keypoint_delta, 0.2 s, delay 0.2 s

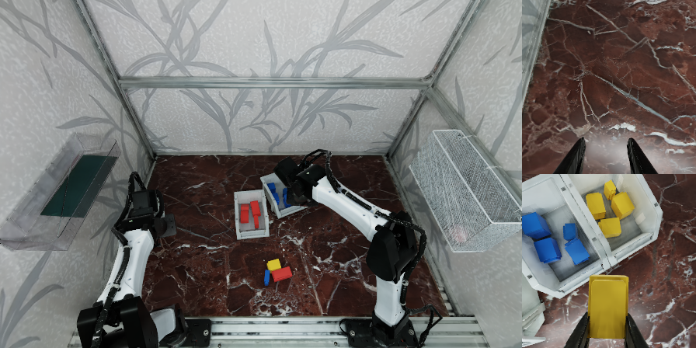R 152 740 492, 19 88 43, 98 -13 -18, 31. L -320 769 395, -12 88 46, 97 1 25, 39. Camera 904, 0 78 63, 100 0 0

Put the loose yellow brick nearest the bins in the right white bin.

R564528602538503474475503503 L500500500504500501495500499
